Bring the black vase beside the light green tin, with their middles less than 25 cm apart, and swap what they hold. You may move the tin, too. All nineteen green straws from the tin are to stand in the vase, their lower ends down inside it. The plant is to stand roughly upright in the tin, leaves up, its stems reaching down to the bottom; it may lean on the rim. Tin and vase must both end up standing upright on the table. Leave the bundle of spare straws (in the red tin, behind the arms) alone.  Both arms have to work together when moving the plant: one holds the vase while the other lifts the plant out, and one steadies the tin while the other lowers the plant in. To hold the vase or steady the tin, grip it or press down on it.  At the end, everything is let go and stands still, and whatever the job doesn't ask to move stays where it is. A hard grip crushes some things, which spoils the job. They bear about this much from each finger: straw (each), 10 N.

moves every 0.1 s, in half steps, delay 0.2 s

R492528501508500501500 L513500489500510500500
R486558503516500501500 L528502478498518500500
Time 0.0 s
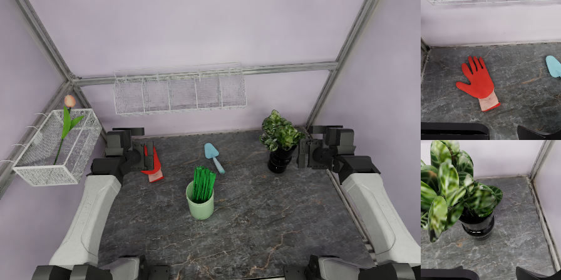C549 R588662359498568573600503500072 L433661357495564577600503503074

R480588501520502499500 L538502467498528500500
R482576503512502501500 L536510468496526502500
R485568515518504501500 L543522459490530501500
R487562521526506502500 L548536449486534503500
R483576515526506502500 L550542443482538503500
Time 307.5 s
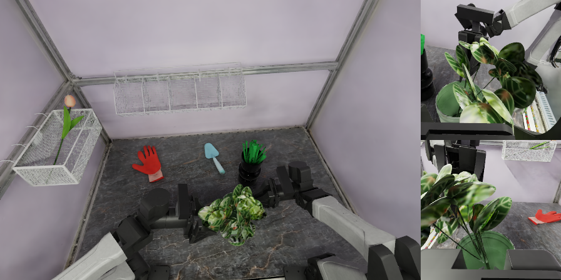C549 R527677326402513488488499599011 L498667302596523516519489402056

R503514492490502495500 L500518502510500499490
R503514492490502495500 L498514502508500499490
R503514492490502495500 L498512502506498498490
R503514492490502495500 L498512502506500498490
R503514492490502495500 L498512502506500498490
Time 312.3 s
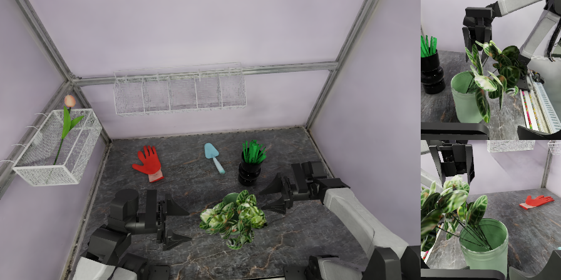C549 R540675326402520500502508600074 L480664299597520516518495402074

R518466495509510509500
R518464495509510509500
R516464497509508509500
R508466497507504509500
R502468494507502509500
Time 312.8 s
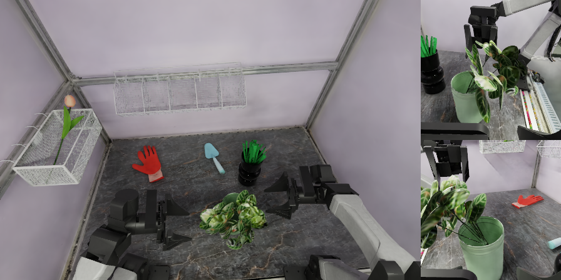C549 R544674326402520507509507599074 L480664299597520516518495402074

R500468496507500509500
R500468496509500509500
R500466500509500509500
R500470500510500507500
R500476500506500504500
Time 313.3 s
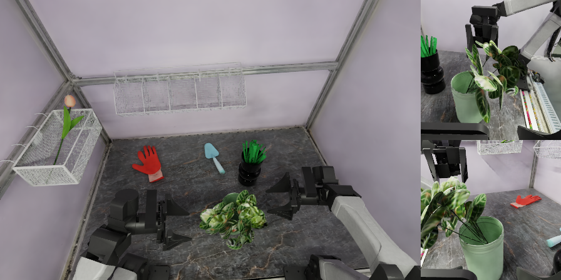C549 R545674325402518509510507599074 L480664299597520516518495402074

R500484504
R500490506
R502492506
R502492506
R502494506
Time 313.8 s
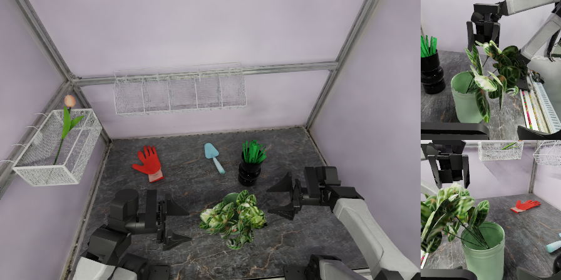C549 R545671324402516509510506599074 L480664299597520516518495402074

hold
hold
hold
hold
hold
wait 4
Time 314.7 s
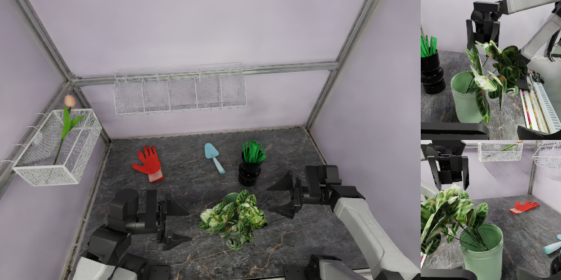C549 R545670325402515509510505599074 L480664299597520516518495402074

hold
hold
hold
hold
